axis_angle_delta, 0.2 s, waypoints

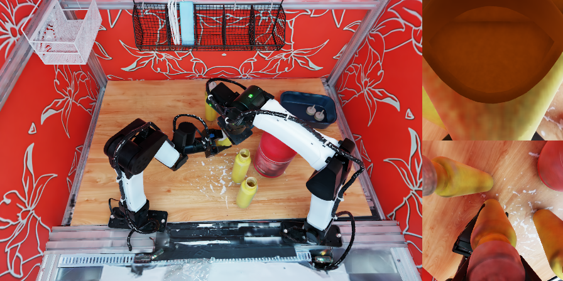R 267 0 210, 31 7 -95, -72 -64 -28, 42. L 304 9 98, 37 -90 -21, -91 -31 -28, 49. Camera -165 44 871, 51 3 -86, 8 -100 1

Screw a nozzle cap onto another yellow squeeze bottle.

right position: 0.4 -0.7 0.9; rotation: 0.20 0.10 -0.97 16.7; gripper: 4.0
left position: -0.1 0.1 -0.5; rotation: 0.58 0.79 0.19 1.1; gripper: 4.6
